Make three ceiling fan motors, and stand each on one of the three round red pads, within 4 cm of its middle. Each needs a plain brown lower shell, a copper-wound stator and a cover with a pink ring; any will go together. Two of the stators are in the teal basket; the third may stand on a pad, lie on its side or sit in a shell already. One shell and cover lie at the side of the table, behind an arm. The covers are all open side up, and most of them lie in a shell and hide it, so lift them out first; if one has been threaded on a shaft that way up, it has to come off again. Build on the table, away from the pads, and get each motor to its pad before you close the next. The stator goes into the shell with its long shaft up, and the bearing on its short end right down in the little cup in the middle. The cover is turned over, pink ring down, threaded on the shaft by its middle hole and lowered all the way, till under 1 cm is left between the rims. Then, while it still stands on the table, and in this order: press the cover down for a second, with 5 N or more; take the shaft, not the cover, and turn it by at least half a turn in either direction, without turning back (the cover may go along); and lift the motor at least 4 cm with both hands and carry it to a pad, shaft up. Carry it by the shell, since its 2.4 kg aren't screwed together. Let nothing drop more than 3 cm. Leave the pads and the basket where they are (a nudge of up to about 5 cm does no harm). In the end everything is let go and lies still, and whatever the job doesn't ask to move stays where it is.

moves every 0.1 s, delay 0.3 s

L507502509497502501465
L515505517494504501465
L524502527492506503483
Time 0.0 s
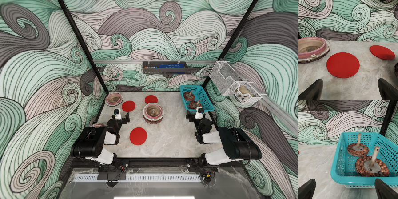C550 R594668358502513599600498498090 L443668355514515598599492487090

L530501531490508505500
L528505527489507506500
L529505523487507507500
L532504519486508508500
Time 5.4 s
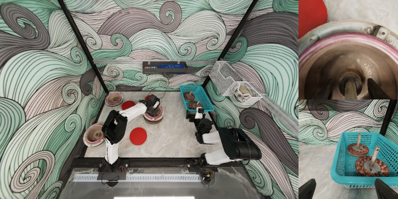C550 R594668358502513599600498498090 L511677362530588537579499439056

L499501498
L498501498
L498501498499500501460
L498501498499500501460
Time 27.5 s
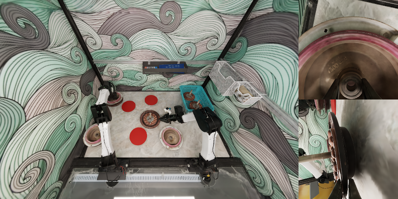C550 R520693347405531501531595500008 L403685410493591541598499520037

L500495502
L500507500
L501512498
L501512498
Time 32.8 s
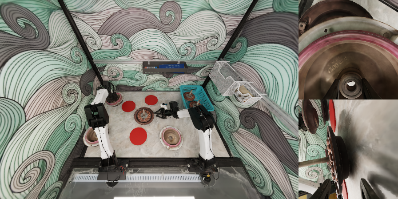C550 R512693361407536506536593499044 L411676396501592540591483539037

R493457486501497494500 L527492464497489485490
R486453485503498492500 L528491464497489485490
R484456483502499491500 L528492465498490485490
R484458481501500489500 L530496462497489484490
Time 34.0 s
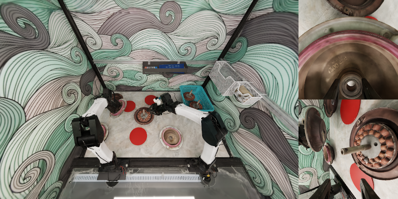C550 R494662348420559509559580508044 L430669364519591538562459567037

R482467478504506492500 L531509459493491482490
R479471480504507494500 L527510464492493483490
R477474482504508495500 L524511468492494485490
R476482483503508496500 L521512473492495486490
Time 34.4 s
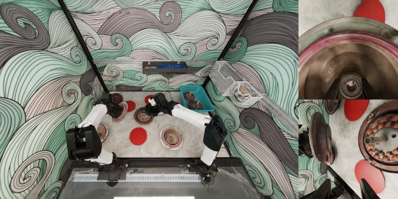C550 R484655340426565515567574510044 L436669352525589539550454573037

R487492491501506496500 L518513478492497488490
R489503495500506496500 L515512483493499489490
R490508497499506496500 L513511488494500491490
R487506497500505497500 L512511488494501492490
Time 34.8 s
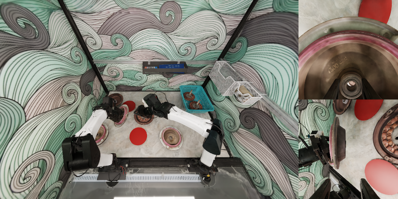C550 R472645332427565522568572513044 L440669346529587539542452577037

R486501494500503499500 L511510488494501492490
R489498495 L511510488494501492490
R493497498500502500500 L510509489494501493490
R495497500 L508506491496501495490
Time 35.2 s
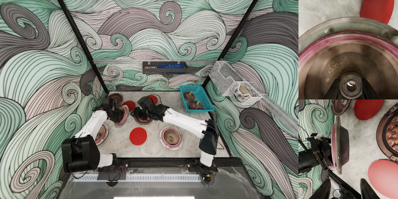C550 R468648331430567526571570510044 L440669346530587539541452577037

R495498499500502500500 L505504494497501496490
R495499498 L503503496497500498490
R495499498 L501502497
R495498498 L500502498
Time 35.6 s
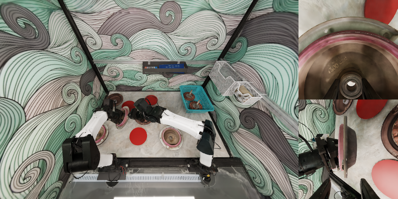C550 R464648330431566529571570509044 L442671344535587536539452579037

R497497500 L500502499
R500497500
R502498501
R502498501
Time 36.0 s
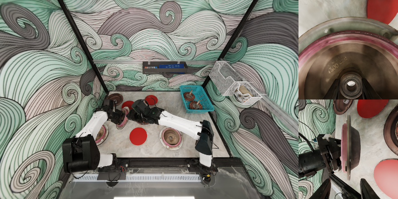C550 R462649329431566530571570509044 L443672343536587535538452579037

R502498501
R502498501
R502498501
R502499501
R502501500
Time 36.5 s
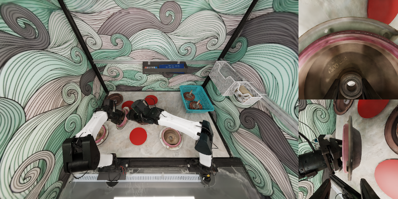C550 R461648329431566530571570509044 L443672343536587535538453580037

R501501499
R501502499
hold
hold
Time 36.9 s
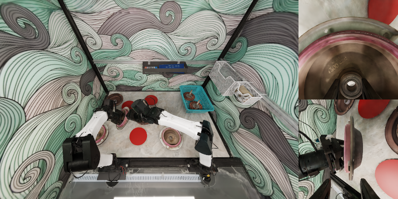C550 R462648329431566530571570508044 L443672343536587534538453580037

hold
hold
R501507504
R502513507
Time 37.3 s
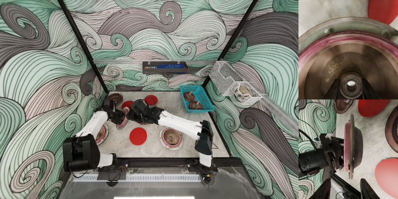C550 R461648328431566529571570509044 L443672343536587534538453580037

R498517508
R493520508
R490519506
R490515504
R492506503
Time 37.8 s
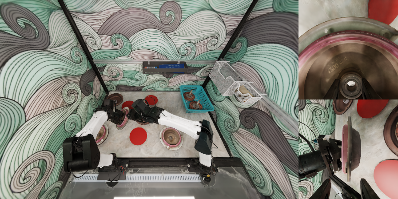C550 R462650330431567529571570508044 L443672343536587534538453580037

R492501502
R490500503502500503500
R489502503
R488503503
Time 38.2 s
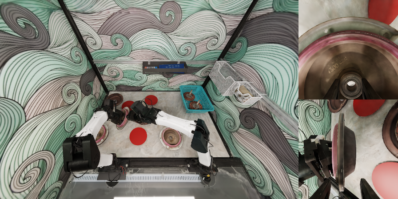C550 R460656331433569528573568508044 L443672343536587534538453580037

R489500503
R491495502502500503500
R493492502502500503500
R494492502502500503500
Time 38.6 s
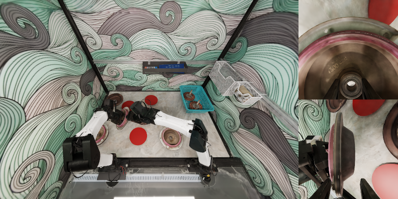C550 R459659332433569528573568507044 L443672343536587534538453580037

R494493501502500503500
R495496500
R496496501
R497497501
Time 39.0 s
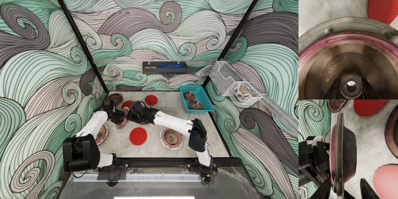C550 R458658332433568528573568508044 L443672343536587534538453580037

R498499500
hold
hold
R500501499500500500460
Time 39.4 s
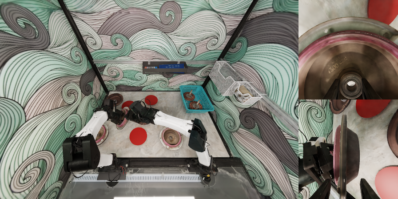C550 R457657333431567529571570509044 L443672343536587534538453580037

R500501499500500499460
R500502499499500499478
R502503499499501498490
R502503499499501498490
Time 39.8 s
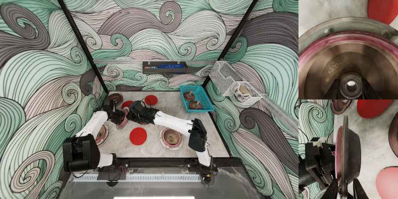C550 R457656333431566529570570509017 L443672343535587534538453580037

R502503499499501499490
R502503499
R502503499
R502503499
R502503499
R502503499
R502503499
R502503499
R502503499
R502503500
R502503500
R502503500
R502503500
R501503499
R501503500 L500500500500500500518
R502503500 L500500500500500500518
R502503500 L500499500500500500516
R493484502503498505490 L498508492497500501500
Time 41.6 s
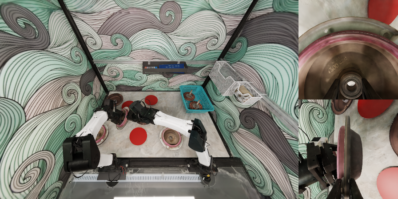C550 R457656333431566529570570508011 L443672343535587534538453580038

R480457507508497514490 L498516484493500501500
R483460506508497512490 L498516484492500501500
R483460506508497512490 L489506485493500501500
R483461506507497512490 L480493488495500502500
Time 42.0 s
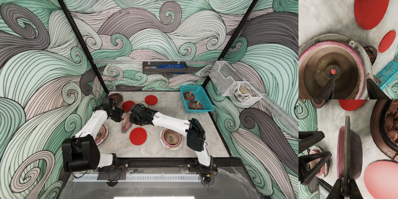C550 R462667331440576526579562502011 L443668347537584540538447576054

R484462507507498512490 L471481492497500502500
R484464507507499512490 L468470496
R486469507506499511490 L477475497
R489475505505500510490 L483482494499504500500
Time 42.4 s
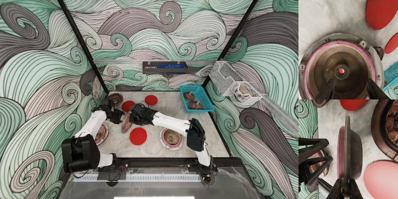C550 R461665331439575526579562504011 L439668343536587535536452580054

R491478505504500509490 L487488492497505499500
R493480504503500508490 L491490497499508501500
R495483503503500506490 L495491503501511503500
R497486502502500505490 L500495507503517506500
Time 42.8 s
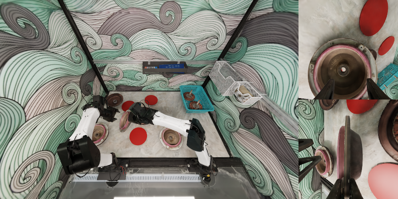C550 R459662332436572528576565506011 L431660342534586537537451579054

R499488501502501503490 L501495511505520507500
R499491502501501503490 L502494514507522509500
R499494502 L503494515508523510500
R498498502 L503494515508524511500
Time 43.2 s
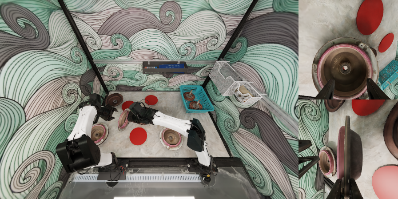C550 R458660332434569528574567508011 L429656344534586537548450572054

R498501502 L502495515508524511500
R498501502 L502496515508524512500
R498501502 L503496515508524512500
R498501502 L503496515508524512500
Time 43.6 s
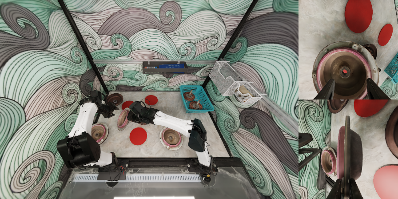C550 R458658332433568529573568508011 L432652349535585538566448555054

R498501502 L503496516508524512500
R498501502 L503496516508524513500
R498501502 L504497516508524513500
R498501502 L505497516508524513500
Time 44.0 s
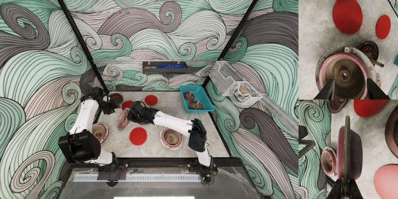C550 R458658332433568529573568507011 L434649353535585538581452533054

R498501502 L505497516508524512500
R498501502506495498490 L505497516508524512500
R498500502512489496490 L506497516508524512500
R498500502522480491490 L507497515508524512500
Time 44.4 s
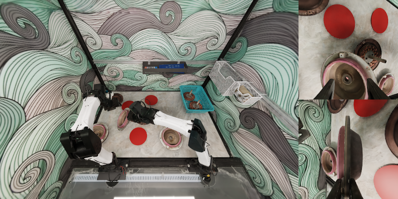C550 R458658332433568529573568507011 L437646357535585539591459510054

R498500502530472487490 L507497515508524512500
R498500502539463483490 L507498515508524512500
R498500501545457480490 L507498515508524512500
R498500501549453479490 L508499515508524512500
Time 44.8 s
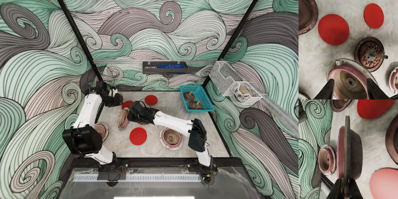C550 R458658332433569529574563522011 L441643360535585539594467488054

R498500502551452478490 L509498515508524512500
R498501502552451477490 L510498515509524512500
R498499502553450477490 L510498515509524512500
R498499502553450477490 L510499514508524512500
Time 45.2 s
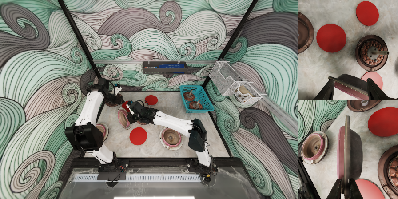C550 R459658333434570529561526575011 L445640363535585539590480462054

R498499502553450477490 L510499515508524512500
R498499502553450477490 L511500514508524512500
R498499502553449477490 L511501513508524512500
R498499502553449477490 L512501512508524512500
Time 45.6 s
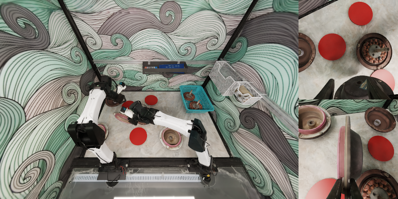C550 R459658334435570530517476595011 L449637366535585539581494441054

R498499502553449477490 L512500513508524512500
R498499502550453479490 L513500513508524512500
R498499502546456480490 L513501513508524512500
R498499502538464484490 L513502511507524512500
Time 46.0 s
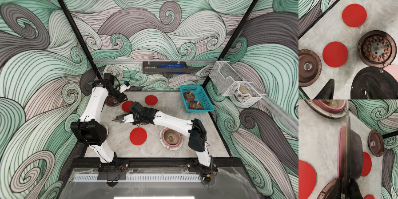C550 R458657334436570531465437569011 L454635368536585539565507424054

R498499502531471487490 L513502511507524512500
R498499502521481492490 L514502510507524511500
R498499502513488496490 L515503510507524511500
R498499502507494498490 L515504509507525511500
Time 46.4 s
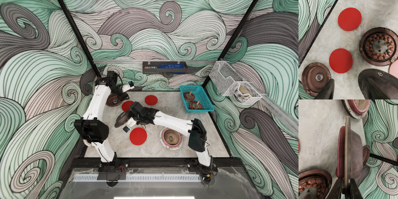C550 R458657334436569532434428523011 L458633369536585539545521413054

R498499502504496500490 L515504509507525511500
R498499502503498500490 L515504508507524511500
R498499502 L516504507507524511500
R498499502 L517505506507524511500
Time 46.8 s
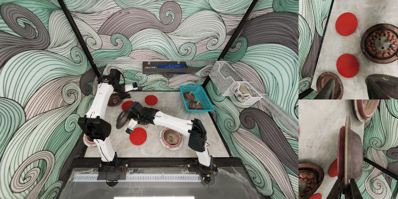C550 R458657334435569533430429511011 L462632370537585538524531408054

R498499502 L517505506507524511500
R498499502 L516507506507524511500
R497499502 L515507506506523510500
R497498501 L511508505504518508500
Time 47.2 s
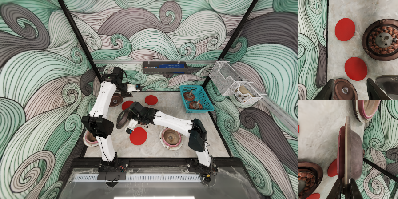C550 R458657334435569533429430508011 L467630371537585537499541409054

R498499502 L510509505503515507500
R498498502 L509510503502514507500
R498499502 L510509504503514507500
R497498501 L509509504502511506500
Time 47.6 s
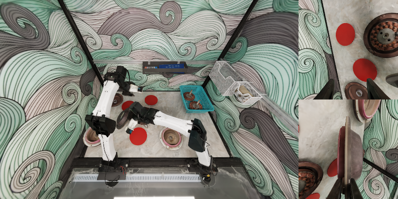C550 R458657334435569533429430508011 L471630371538585536476547415054

R497498501 L508510504502511505500
R497498501 L509509504502511505500
R498498502 L507510505501509504500
R498498502 L505510505500506503500
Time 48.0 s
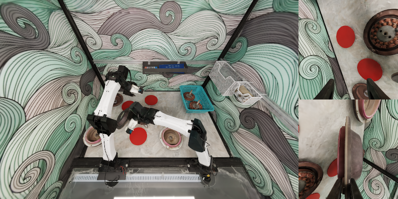C550 R458657334435569533429430508011 L473629370538585536465549420054

R498498502 L503511504498503502500
R497498501 L502511504498502502500
R497498501 L502511505498501502500
R497498501 L502511505498501501500
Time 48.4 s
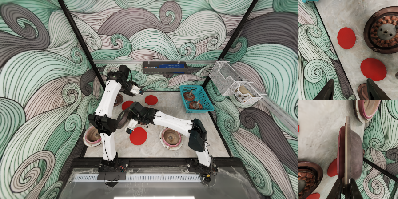C550 R458657334435569533429430508011 L474629370538585536458551424054

R498498502 L502510504
R498498502 L502506502
R498498501 L501502501
R497498501
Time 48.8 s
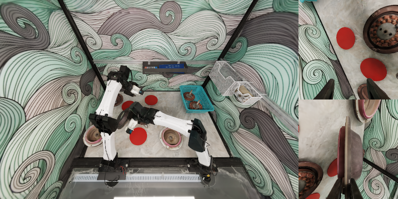C550 R458657334435569533429430508011 L475631371538586534457549424054

R497498501
R498498502
R498498502
R499500507500500505490
R501502511499501509490
R505505515498500515490
R513508518497500520490
R521502518496499523490
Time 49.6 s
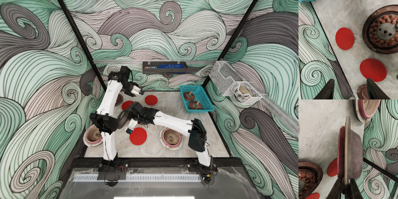C550 R457657335434567533431428508011 L475632371538586534457549424054

R521486516498498527490
R517465515500495533490
R512450513503492538490
R513443511505489539490
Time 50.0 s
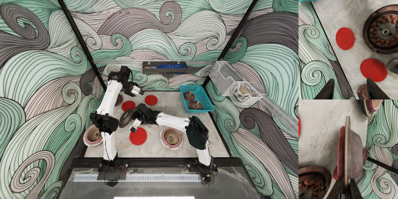C550 R466672342430564531438424517011 L475632371538586534457549424054

R517444510506486538490
R523448507507483536490
R529453504508481533490
R519460495507483526490
